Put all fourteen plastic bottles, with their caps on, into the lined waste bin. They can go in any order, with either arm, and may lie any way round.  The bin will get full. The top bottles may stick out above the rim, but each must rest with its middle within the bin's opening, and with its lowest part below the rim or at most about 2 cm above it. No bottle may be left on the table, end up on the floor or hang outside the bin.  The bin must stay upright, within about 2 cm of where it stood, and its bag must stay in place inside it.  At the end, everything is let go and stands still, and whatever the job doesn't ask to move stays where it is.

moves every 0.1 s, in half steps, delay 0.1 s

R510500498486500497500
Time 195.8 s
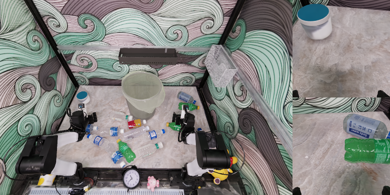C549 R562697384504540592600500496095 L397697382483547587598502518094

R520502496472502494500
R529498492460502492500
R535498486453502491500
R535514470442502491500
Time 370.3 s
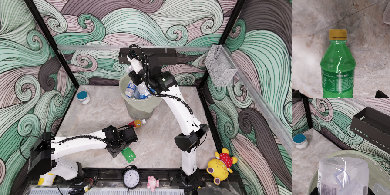C549 R482611394448542574578488562050 L464697323498596527574484565090

R514516592493540535500 L497540508
R513536583488540533500 L499540507500500500500
R511550569482540531500 L499538507
R511560558479540528500 L497538508
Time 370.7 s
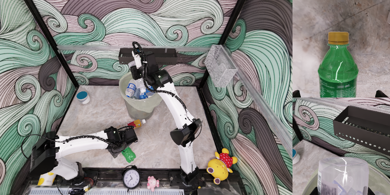C549 R483616407455540580588503548050 L464702324497596527574484565090

R512568545475540523500 L495536509
R511578539472538520500 L495536509
R512586530468538517500 L497534508
R514592518466536516500 L497534508
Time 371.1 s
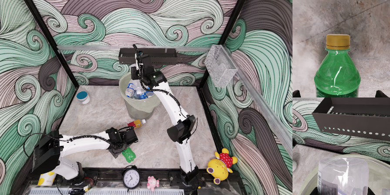C549 R484629415465547581594519530050 L464706326497596527573483566090

R514566507474528511500 L495528504
R512560502478524505500 L493526505
R511560500481520501500 L493524503
R509566501480518498500 L493524503
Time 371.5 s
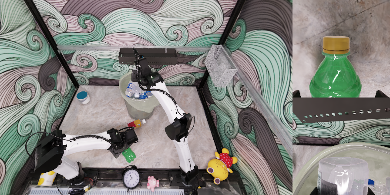C549 R485636416470554579595526518050 L465708326498596527573483566090

R506566500480516498500 L492524501
R504562500481514497500 L492522501
R506548498485512495500 L491520499
R507532497490510496500 L491520499
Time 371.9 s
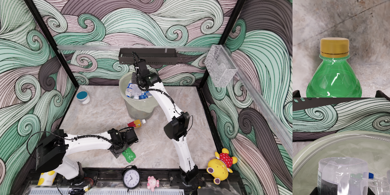C549 R485644416474561575596527511050 L465710327498596527573483566090

R506524498491508495500 L491518499
R506524498493508494500 L489518500
R505530496493506492500 L489518500
R507532495491506493500 L488518498
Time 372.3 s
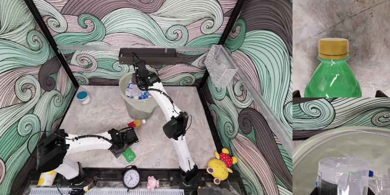C549 R485646416475563574596527509050 L465711327498596528573482566090

R507532495493506492514 L488520498497502503494
R505534496493506494514 L488522498497502503494
R503530497493506494510 L488520498497502503488
R503520497496506495500 L490518497497502503488
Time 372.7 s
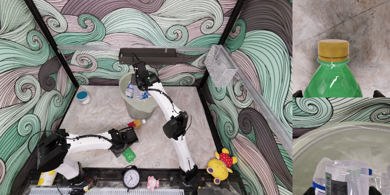C549 R486650416477566572596526507063 L465712327498596527573483566081

R504504498 L490514497496502502488
R504504498 L490514497498502501488
R504504498 L490512497498502501488
R504504498 L491512495498504501488
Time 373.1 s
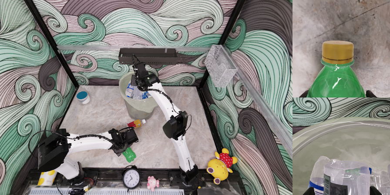C549 R486650416477566572596526507063 L465712328498596527573483566062

R506506498 L492508497498502501488
R503508497 L492508497498502501488
R499508498 L492508497496502502488
R498508496 L492508497496500502494
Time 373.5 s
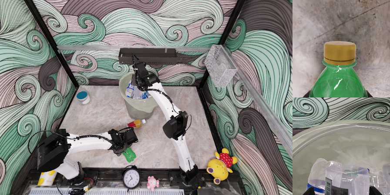C549 R487650417480565573597525504063 L464712328499596528574482565060

R497508497 L494508496496500502494
R495506498 L494508496497498503494
R495504498 L494508496497498503504
R497504499 L494508496
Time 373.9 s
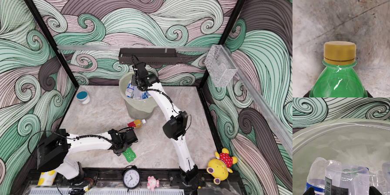C549 R487650416480566573597525504063 L464712328499596528574482564060

R500504500 L494508496
L494508496
L494508496
R503472490504494500500 L493482499
R505444481510492498500 L491458499498500501500
R502430458510482494514 L480434515497498497500
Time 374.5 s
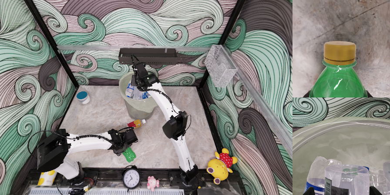C549 R487651416480566572597524505063 L463712328497596527574484565060

R496416437512474487514 L478414531499500492500
R493402419513470484508 L485394543504502483500
R492404411514466481500 L486392551506506478500
R493416410513466479500 L481402553506508478500
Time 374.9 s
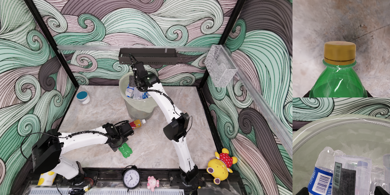C549 R485645409478566572597517515077 L458705333497597525571485569060

R498428415511466478500 L477410555506510478500
R497438413509466475500 L482418551509512479500
R494446412510464472500 L491418547511514478500
R493450403509460468500 L495420545512514478500
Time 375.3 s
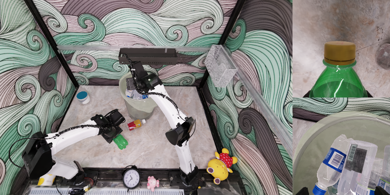C549 R482637398473566570595506531077 L451697341502597524568481570060

R497448398511458468500 L494418550514514477500
R500458400512460465500 L493418551518514475500
R503468402510460461500 L493416552521514476500
R503484408508460460500 L495414552521514476500
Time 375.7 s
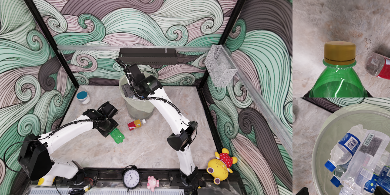C549 R478633383470569566586491550077 L446692348509597525568476570060

R504494414507462458500 L497410555523514478500
R507502417505462459500 L496410558525514477500
R508506419505462459500 L496412558526516479500
R508510423505462459500 L493408563528516480500
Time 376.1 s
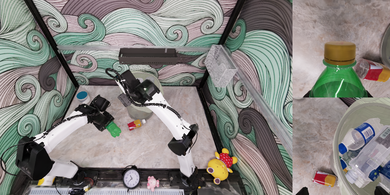C549 R475636371471575560571474566077 L441686355515595528566469568060

R508512430505462459500 L492400570530516479500
R508516441504466462500 L492396575531516481500
R509520449504468462500 L494398576532518483500
R513514462502474469500 L502412562530518488500
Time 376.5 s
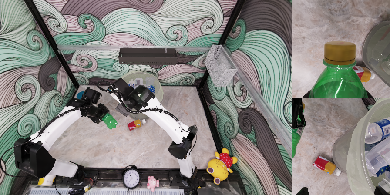C549 R473641360476580555551462577077 L436676365523591536565459564060

R511522469501476470500 L507408560530518490500
R509532475500474468500 L509402563533516491500
R506536478499478470500 L510402561531514492500
R503550481497476467500 L512396560533514491500
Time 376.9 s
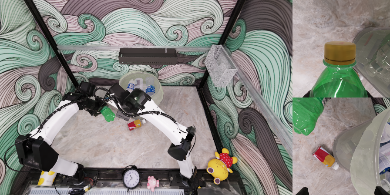C549 R473645356481583553535456583077 L434669374527587541566452558060

R501558487496476465500 L515390557534514493500
R503554490495478467500 L514396550532512493500
R499564492494476464500 L520390548534512495500
R499572492492472460500 L523386545534512495500
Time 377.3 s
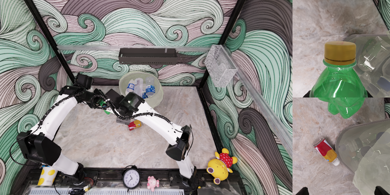C549 R471654354489587549517453587077 L435658383530582549567445551060

R503556492493478468500 L521400535530512494500
R505564491492476464500 L525400531530512494500
R506566493493474462500 L530402525528512495500
R503580492493468455500 L534400525530512494500
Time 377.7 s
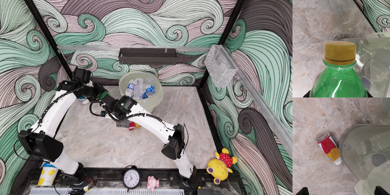C549 R470663354496589546503455589077 L436651387532578554567442546060

R501594493491466452500 L538398523530512494500
R502590495490468454500 L538408515528510495500
R504574498492470460500 L539418510526512496500
R504556500493474468500 L535428507523510497500
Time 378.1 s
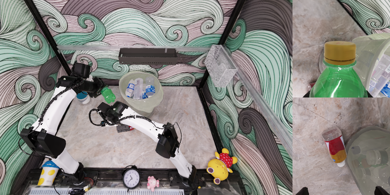C549 R469679353510590541478461590077 L439643391534574558568438540060

R508532499495482478500 L526434506520508496500
R507526497497484482500 L526436505522508495500
R509526496497486482500 L523440504520508496500
R509530494497486482500 L524438501522508495500
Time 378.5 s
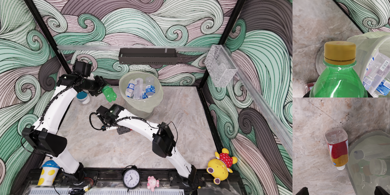C549 R468683353514590542469464588077 L440642392534574558568438539060

R507530497495488483500 L525438503522508495500
R509528496495488483500 L525436503523508497500
R507522497496490484500 L523436504523506497500
R507520497497490486500 L524434505523506497500
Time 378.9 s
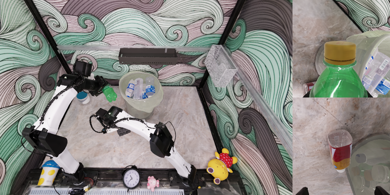C549 R468687353518589541463467587077 L441641392535573558568437538060

R507520495497490486500 L521438504523506497500
R509512496495492489500 L519440505522506495500
R511510495496494491500 L517442504520504496500
R511506495497496493500 L517442504520504496500
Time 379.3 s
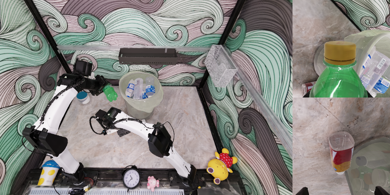C549 R468689353519589541460469586077 L442640392535573559568437537060

R511504495497496493500 L517442504520504496500
R511504495497496493500 L517442504520504496500
R511504495497496493500 L514450503518504497500
R511504495497498493500 L508462503514502498500
